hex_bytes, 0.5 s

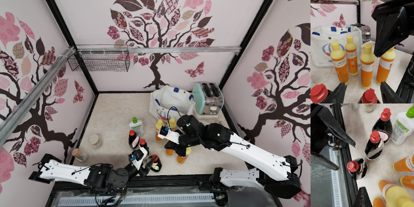R 59 590 227, -66 75 4, 22 14 97, 0. L -21 608 200, 71 16 68, 69 0 -72, 51. Camera 856, 0 76 64, 100 0 0

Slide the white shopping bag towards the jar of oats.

79289C6D37C284A7E8DAA98F6F1A1281C6F18526A4
